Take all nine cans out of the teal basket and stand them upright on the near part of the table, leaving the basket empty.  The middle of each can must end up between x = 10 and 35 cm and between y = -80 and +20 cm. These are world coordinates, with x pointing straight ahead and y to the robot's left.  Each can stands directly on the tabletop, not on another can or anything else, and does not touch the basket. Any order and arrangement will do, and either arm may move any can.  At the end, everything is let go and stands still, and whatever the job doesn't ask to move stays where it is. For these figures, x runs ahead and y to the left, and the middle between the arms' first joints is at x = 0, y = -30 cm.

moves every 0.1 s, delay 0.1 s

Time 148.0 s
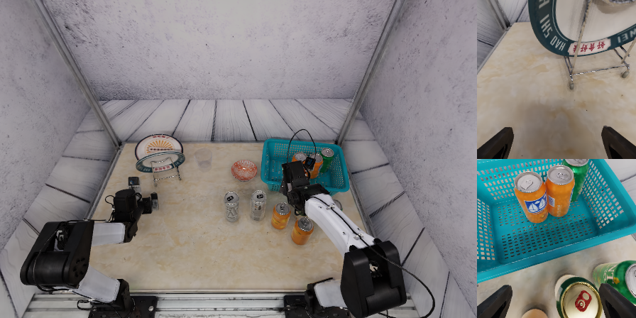C548 R561681379535571562588498453087 L403705386489549586599506509089

R506497541503523498500
R506500538501523498500
R506503534499522497500
R507505532498522497500
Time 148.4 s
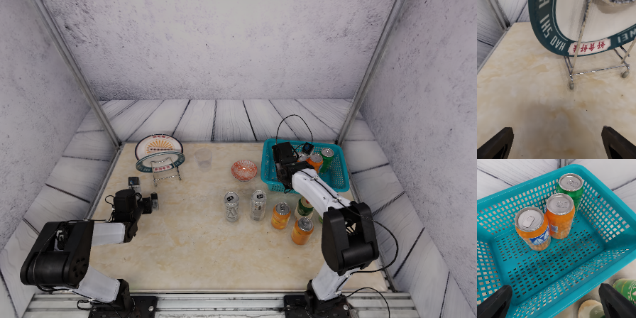C548 R561679396547567557576502435087 L403705386489549586599506509089

R507507530497521496500
R508508527496519496500
R508509513495514496500
R509510508494512496500
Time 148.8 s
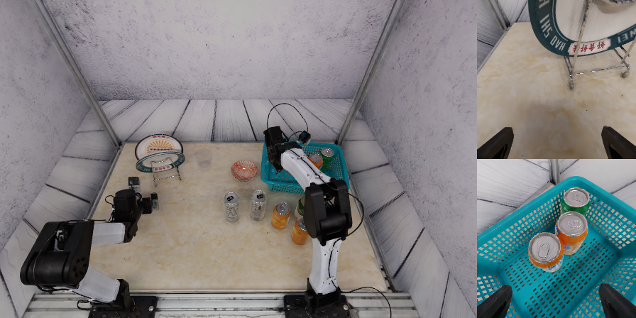C548 R561679410557566550563505423087 L403705386489549586599506509089

R508510506493510495500
R508510510494509496500
R509513506493508495500
R511515501492507495500
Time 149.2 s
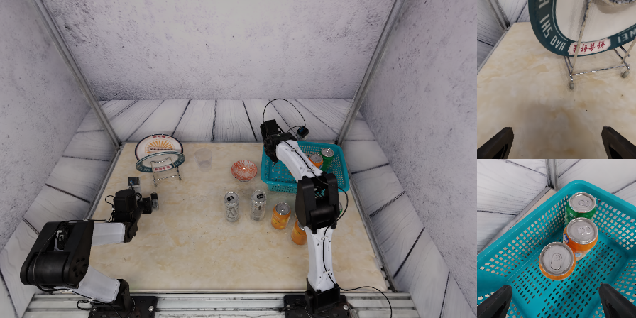C548 R561679417560565546557506418087 L403705386489549586599506509089

R510513499492506495500
R510513498493505496500
R509514497493504496500
R509514498493504496500
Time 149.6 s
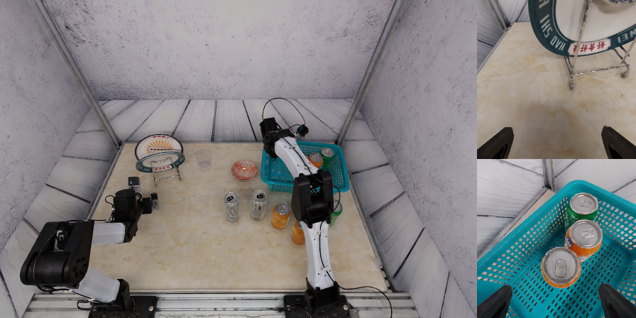C548 R563680420562565543553505415087 L403705386489549586599506509089

R509514499493504496500
R508513498493504496500
R508513494493503496500
R507511492493502496500
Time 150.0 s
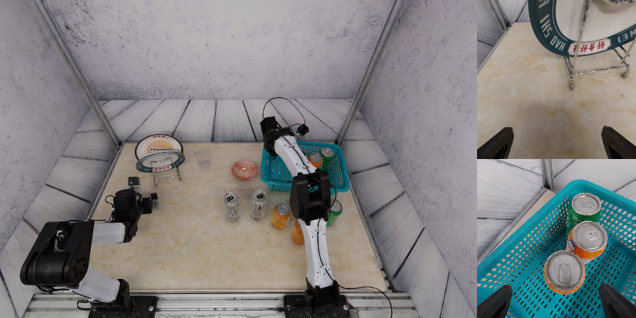C548 R563681422563566541551505414087 L403705386489549586599506509089

R506510492493502496500
R506510492493502496500
R506510492494502496500
R505510493494502496500
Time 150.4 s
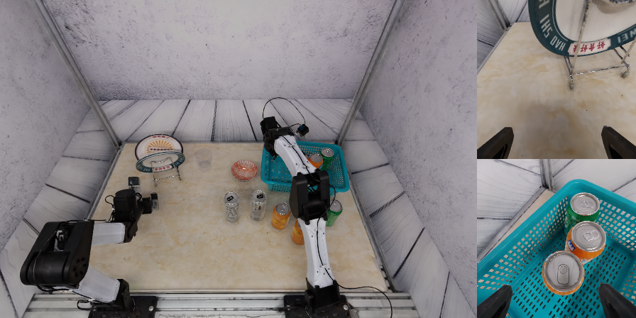C548 R564682422564566540551503414087 L403705386489549586599506509089

R504507494496501497500
R502505496497501498500
R501501498
hold
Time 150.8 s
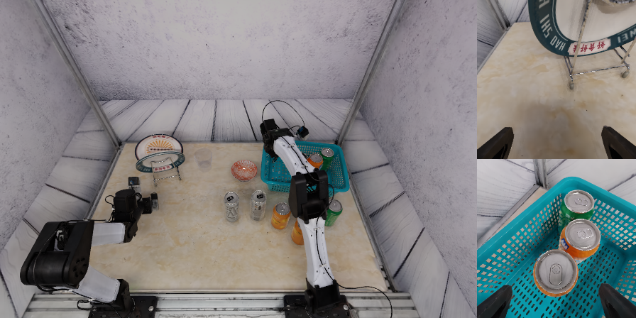C548 R565684420566566536549498413087 L403705386489549586599506509089

hold
hold
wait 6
R502509504
R505518506
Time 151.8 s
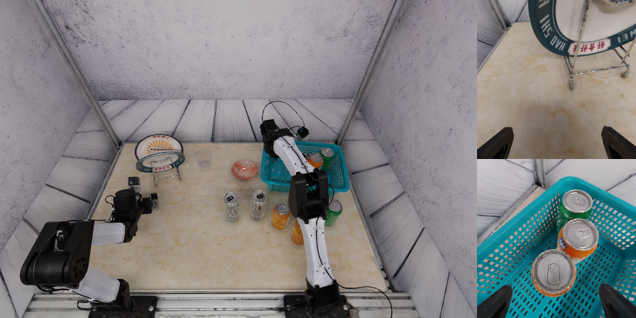C548 R565684420567565535549497413087 L403705386489549586599506509089

R505518505
R508523504
R507521505
R507520505
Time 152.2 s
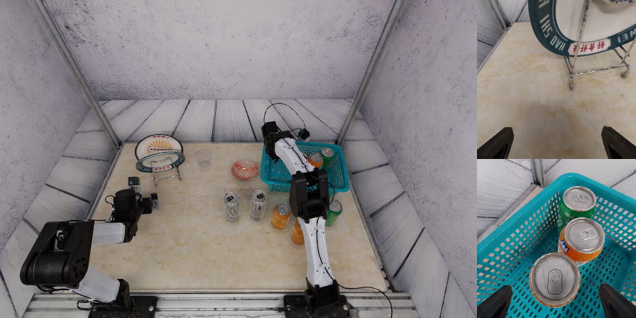C548 R567688421567565535548498412087 L403705386489549586599506509089

R506519505
R503515503
R502514503499497501500
R501514502498497501500
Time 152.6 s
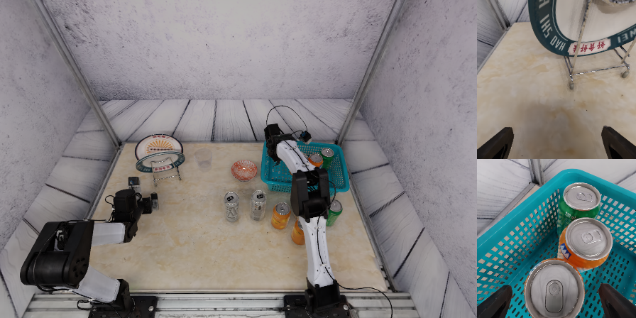C548 R570692422568564536547499412087 L403705386489549586599506509089

R502514502498497501500
R502512503
R502514502498498501500
R500513501498498501500
